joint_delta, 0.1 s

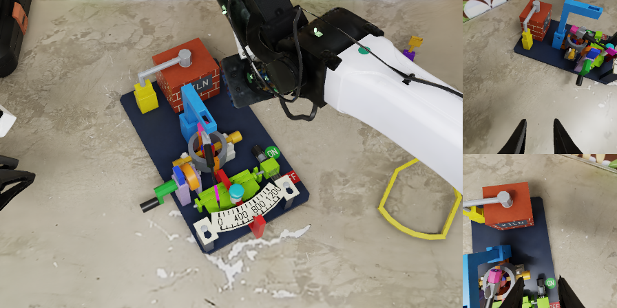R joints 36 112 101 -46 12 13, 415 -31 167, 53 16 -83, 33 -94 3, 38. L joints 14 59 50 -49 37 43, 261 267 184, 55 -48 -68, -65 -76 1, 28. Camera 11 17 709, 46 -3 -89, -3 -100 2

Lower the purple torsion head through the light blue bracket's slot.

R456501536534499501501 L500500500500500500501
